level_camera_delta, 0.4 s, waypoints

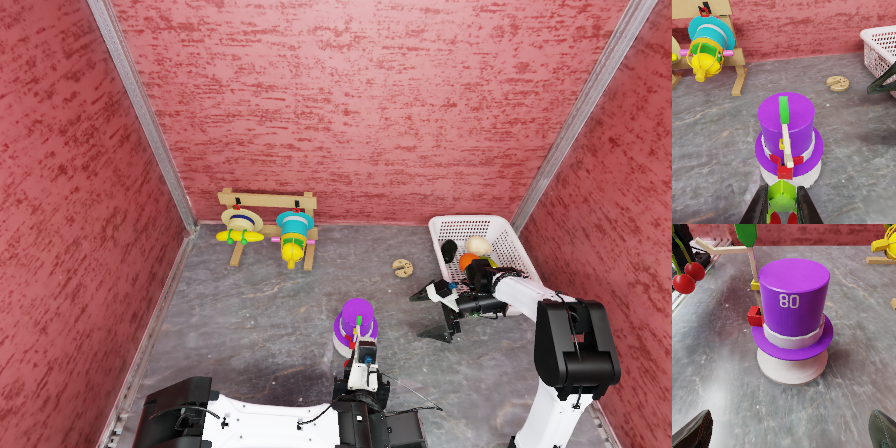R 217 756 417, -93 36 -3, -4 -1 100, 90. L 57 687 283, 3 32 95, 100 6 -5, 15. Camera 888, 1 72 69, 100 -2 0

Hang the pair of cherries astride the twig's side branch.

R500500500500500500501 L499483516505499497485
